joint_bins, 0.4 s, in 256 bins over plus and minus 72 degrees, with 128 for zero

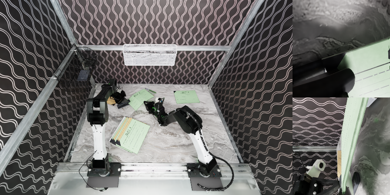R joints 37 135 70 56 -2 85, 479 62 70, 77 61 -16, -8 -16 -98, 3. L joints -1 133 109 -52 32 -30, 503 219 61, 20 -52 -83, 38 -73 56, 0. Camera -118 53 879, 63 0 -78, 0 -100 0

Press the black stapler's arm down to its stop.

113 110 115 124 128 133 0 128 129 129 128 128 128 0
